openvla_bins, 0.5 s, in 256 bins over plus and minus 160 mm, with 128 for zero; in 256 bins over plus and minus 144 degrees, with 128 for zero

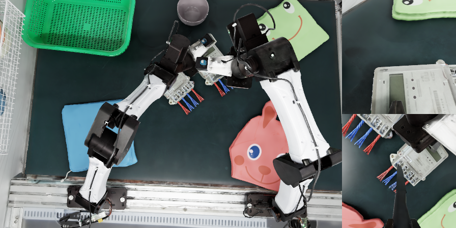R 171 -123 750, -10 -4 99, 10 -99 -3, 18. L 115 -210 913, 69 -37 62, 54 83 -10, 0. Camera 940, 0 -13 -99

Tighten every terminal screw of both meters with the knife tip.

128 128 128 128 128 128 0 128 128 128 128 128 128 0
